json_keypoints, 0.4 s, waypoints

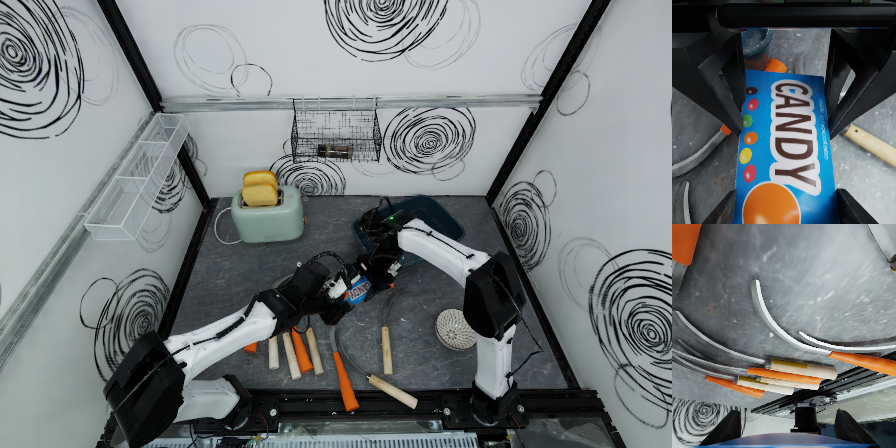R 272 -14 132, -25 41 -88, -84 -54 -1, 57. L 241 34 142, 40 -63 -67, -84 -54 1, 56. Camera -125 61 883, 65 -1 -76, -1 -100 0
{"right": {"points": [302.4, -62.7, 237.5, 304.2, 7.0, 132.5, 239.6, -34.5, 131.9]}, "left": {"points": [193.1, 109.8, 222.5, 208.9, 14.1, 142.4, 272.6, 54.8, 141.9]}}

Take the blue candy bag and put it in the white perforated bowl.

{"right": {"points": [302.4, -62.7, 237.5, 287.4, -3.8, 132.4, 256.5, -23.7, 132.1]}, "left": {"points": [193.2, 109.9, 222.4, 198.5, 7.5, 142.4, 283.0, 61.3, 141.8]}}
